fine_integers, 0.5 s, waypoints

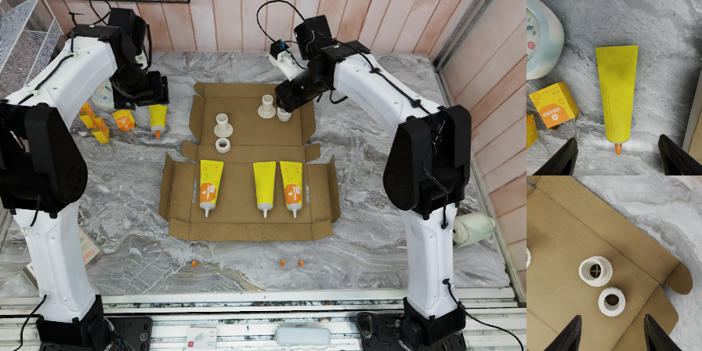R 525 -81 89, 40 29 -87, 61 -79 1, 56. L 505 259 86, 28 2 -96, 14 -99 2, 74. Camera -5 8 702, 45 -3 -89, -2 -100 3
52489,-8105,8894,-27406,-9365,-7264,5646,50515,25853,8596,31014,2208,4378,7383

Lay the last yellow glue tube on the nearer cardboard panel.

52473,-7941,8607,-27344,-9448,-7185,5740,50706,25736,6512,31194,2196,3962,7482
